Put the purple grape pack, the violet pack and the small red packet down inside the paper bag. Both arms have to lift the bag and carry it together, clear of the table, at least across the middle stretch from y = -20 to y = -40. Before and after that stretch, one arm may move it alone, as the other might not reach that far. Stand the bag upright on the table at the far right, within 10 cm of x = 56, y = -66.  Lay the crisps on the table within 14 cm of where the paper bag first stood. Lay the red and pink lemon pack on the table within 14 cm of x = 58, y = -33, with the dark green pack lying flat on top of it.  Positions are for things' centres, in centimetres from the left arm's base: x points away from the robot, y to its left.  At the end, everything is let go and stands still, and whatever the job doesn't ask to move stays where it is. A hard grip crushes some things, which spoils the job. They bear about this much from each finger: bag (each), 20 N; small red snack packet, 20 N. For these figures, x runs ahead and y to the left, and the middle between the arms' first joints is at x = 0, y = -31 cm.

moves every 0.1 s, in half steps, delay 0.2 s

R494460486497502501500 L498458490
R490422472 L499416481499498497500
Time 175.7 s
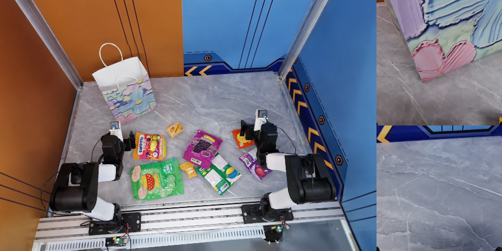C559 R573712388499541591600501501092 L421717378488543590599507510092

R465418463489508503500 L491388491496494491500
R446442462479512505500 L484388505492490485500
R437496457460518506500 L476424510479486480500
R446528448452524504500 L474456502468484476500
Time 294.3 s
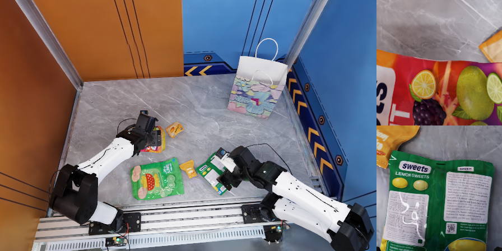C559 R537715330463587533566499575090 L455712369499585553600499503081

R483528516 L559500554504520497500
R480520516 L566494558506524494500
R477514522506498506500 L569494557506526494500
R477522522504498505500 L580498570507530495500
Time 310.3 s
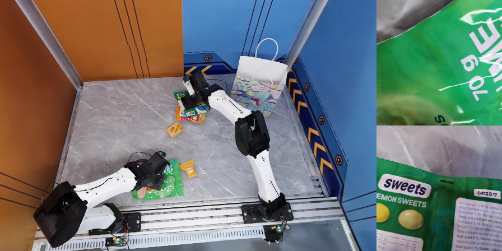C559 R502714420473584547586499551082 L464729325509597523593500462027

R502520501500504500514 L501452503503500499495
R503520499498504499510 L496464498499500502495
R504520497498504499506 L498460499502500501495
R503518495 L504458505504500497495
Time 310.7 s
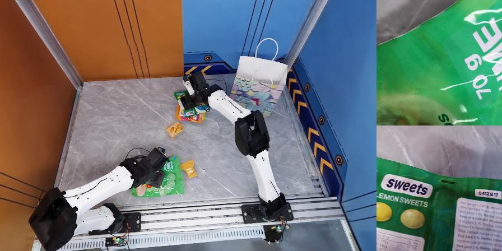C559 R502714421472583549586499550091 L464722325510597523593500462022

R504518493 L504462505504500497495
R502512492 L504466505504500497495
R500508496 L503466506504500497495
R500508496 L503466506504500497495
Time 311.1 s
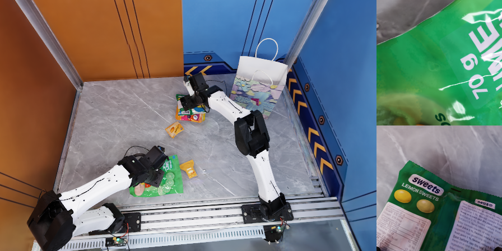C559 R502716421473583549587499549091 L464718325510597523593500462020

R502508496 L505466507504500497508
R502508496 L505474507
R502506496 L505480507
R502502496 L503484506505500496500
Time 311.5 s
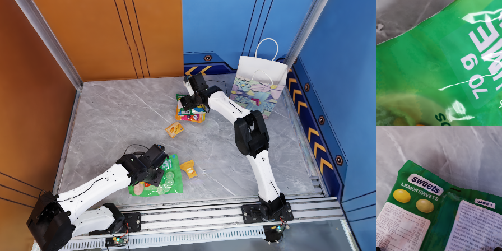C559 R502716421473583549587499549091 L464715325509597523593500462020

R502502496 L505484507506500497500
L507484508506500497500
L507484508506498497500
L507486508505498496500
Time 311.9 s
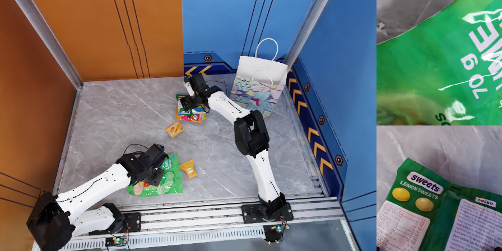C559 R503717421474583549587499549091 L464715325509597523593500462020

L505490507
L502494505
hold
hold
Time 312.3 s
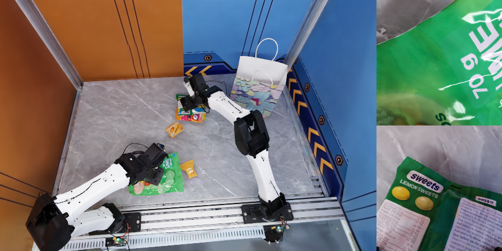C559 R503717421474583548587499549091 L465713325511596524593499462020

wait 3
R500488500 L487502529
R500474500 L475504555
R500462500 L467508578
R496456503 L481510560500510500500
R494446506 L486512560500514500500
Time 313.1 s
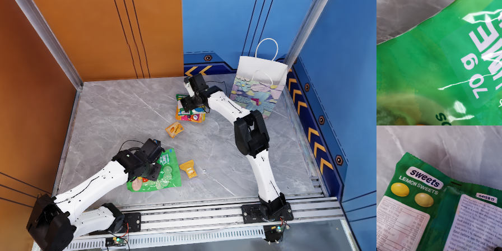C559 R503717420475585547587499549091 L460713333509596526595500468020

R494442506 L484510564499516497500
R496434507505500503500 L478510579499512497500
R496440507505500503500 L485510562499512497500
R502442496 L488510561499514497500
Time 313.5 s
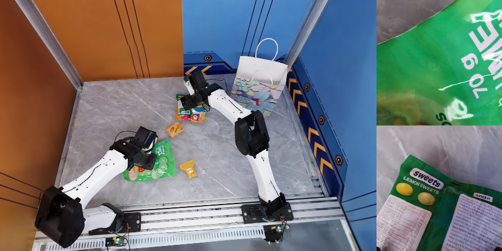C559 R503712420475585547587499549091 L455714344508596526595501469020

R508444486 L484510564499514497500
R511438479 L476512578499512497500
R510432481505500503500 L483514561499512497500
R517418468508500506500 L486514560500512496500
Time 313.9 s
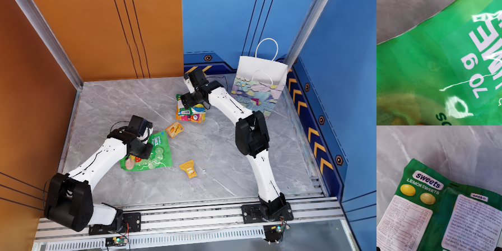C559 R504711419476586545587499549091 L450714355507596526595501468020

R525414457510500507500 L484514564500512496500
R532414445509500505500 L476514578500510496500
R520414463512498507500 L482514563499510497500
R518414467513498509500 L483514561497512496500
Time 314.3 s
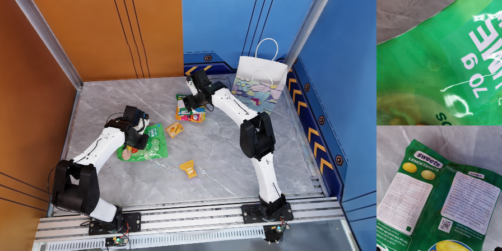C559 R508707411477587543587499549091 L445715365508596527594502467020

R522424459511500508500 L482516563497512496500
R528426447510500507500 L476518574496510495500
R521428461512500507500 L481522553496508495500
R509434484514500508500 L482522550493508496500
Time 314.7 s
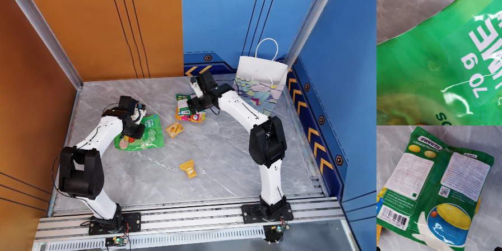C559 R513701403477587543587499549091 L440715378508596529594503466020

R499448497511498508500 L482522551493510496500
R498462504511500506500 L477520569494510494500
R496466503509500505500 L480524550494508494500
R496464503508500506500 L480526546491508495500
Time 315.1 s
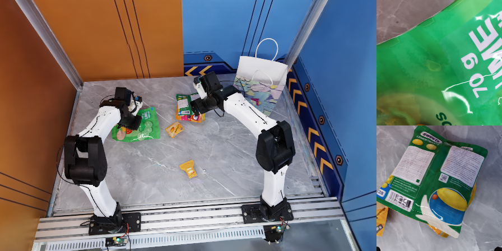C559 R514697400476586545587499549091 L435715389508595530594503466020

R497464505510500507500 L482528547489508494500
R497464505509500505500 L478526563491508495500
R496468503509498505500 L483530545491508495500
R496480503505500503500 L487542529489508494500
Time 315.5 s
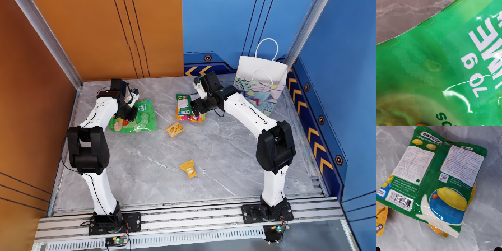C559 R514695401475585546587499549091 L430715401507595530594504466020

R498492504 L495550518488508493500
L496554520489508494500
L496552516489508494500
L502552505492506494500
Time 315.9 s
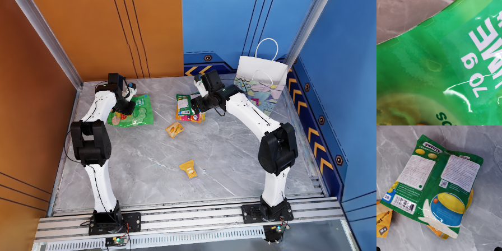C559 R514693401474584548587499549091 L427718408507595529594503465020

L506546497492506494500
L510546494495506493500
L510550494494506494500
L511556492494506494500
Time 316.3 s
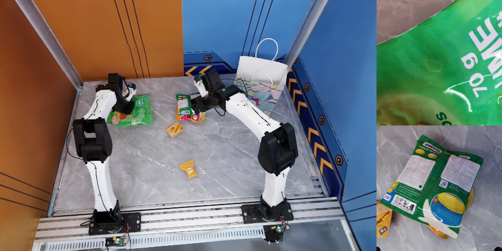C559 R514693401474584548587499549091 L426721409507596529594503465020

L509558491492506494500
L510558490492506494500
L510552490492506494500
L510548490492506494500
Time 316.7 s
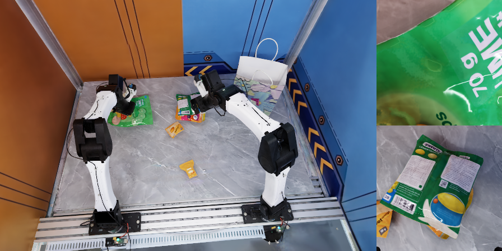C559 R514693401474584548587499549091 L426723410507595529594503465020

L510544490492506494525
L510542490492506494525
L509542487492506494514
L509542487491506495500
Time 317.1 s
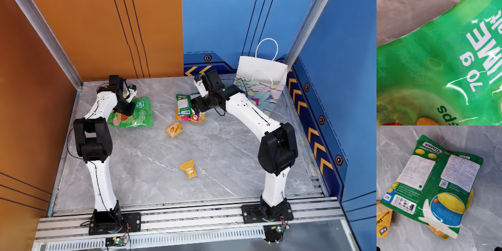C559 R514692401474584548587499549091 L426723410508595530594504465043

L508540486491504495500
L506530489493502496500
L504514493
hold
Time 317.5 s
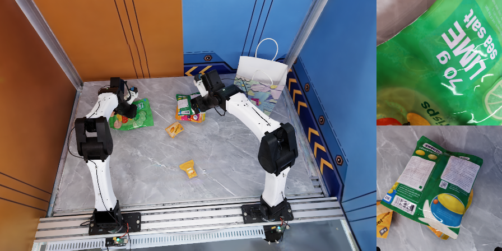C559 R514692401474583548587499549091 L427729408510596526593501463043

hold
hold
hold
hold
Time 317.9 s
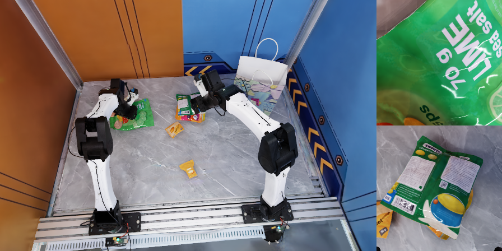C559 R514692401474583548587499549091 L427729408511596526593500463043

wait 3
L500478500
L500458500
L500438500
L500420504
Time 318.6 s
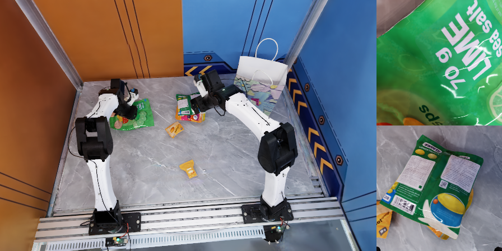C559 R514693401474584548587499549091 L427729407511596525593499463043

L499412488
L500412470
L500412441
L500412428
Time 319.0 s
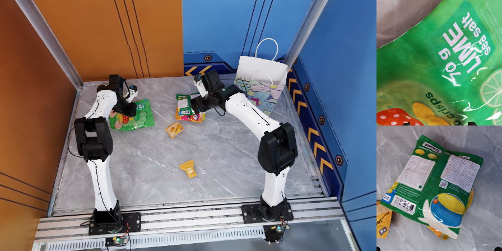C559 R514693401474584548587499549091 L427722407511597524593499463043

L499420427
L498438453506500501500
L497452464
L496462466
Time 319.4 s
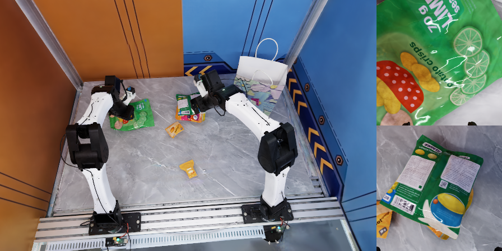C559 R514693401474584548587499549091 L427713396511596524593499463043

L496462461
L494454469506500501500
L494452477508500502500
L495458479506500501500
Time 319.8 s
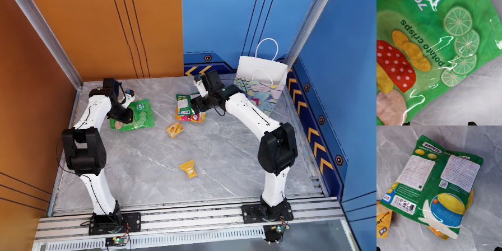C559 R514693401474584548587499549091 L427711390511597522593498463043

L496464478
L496466478
L495466479
L496464482506500501500
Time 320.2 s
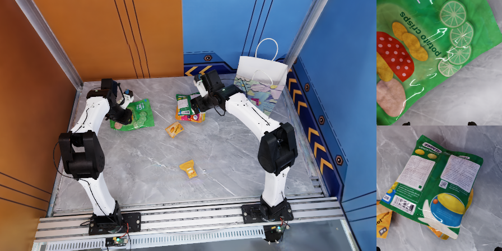C559 R514693401474584548587499549091 L427709388511597523593498463043

L496468486506500501500
L496470491506500501500
L496472495506500501500
L496474495
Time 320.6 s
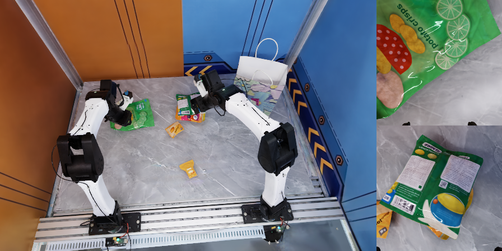C559 R514693401474584548587499549091 L427708386511597523593498463043

L496474495
L497476496
L498484499
L500494500
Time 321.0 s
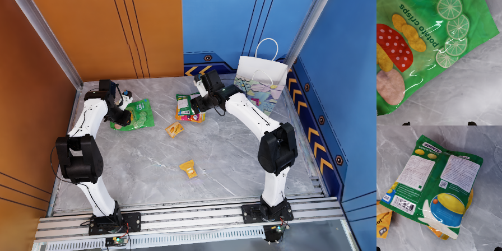C559 R514693401474584548587499549091 L427705386511596525593499463043

hold
hold
hold
hold
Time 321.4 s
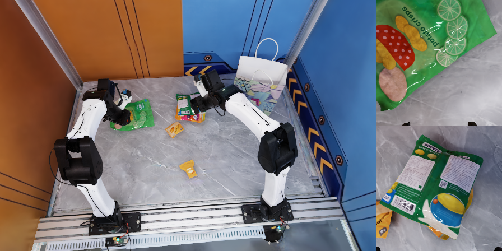C559 R514693401474584548587499549091 L427705385511596525593499463043

hold
hold
hold
hold
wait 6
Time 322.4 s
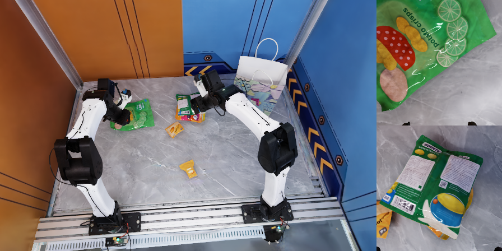C559 R514693401474584548587499549091 L427704385511596526593500463043

done
